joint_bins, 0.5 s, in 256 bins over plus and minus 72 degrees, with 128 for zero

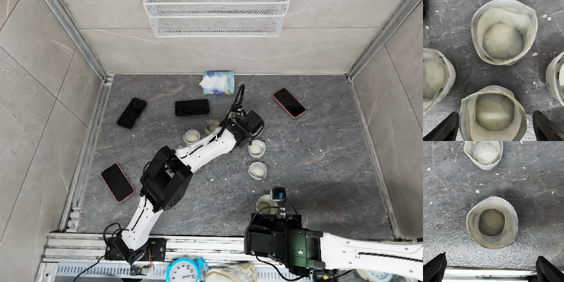R joints 84 68 47 -66 30 84, 102 -132 111, 50 0 -87, -1 -100 0, 90. L joints -46 133 106 -43 -21 -42, 416 -25 40, 48 2 -88, 2 -100 -2, 80. Camera 23 36 842, 42 3 -91, 2 -100 -2

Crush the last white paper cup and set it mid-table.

123 128 125 135 128 122 255 128 128 130 125 128 128 222
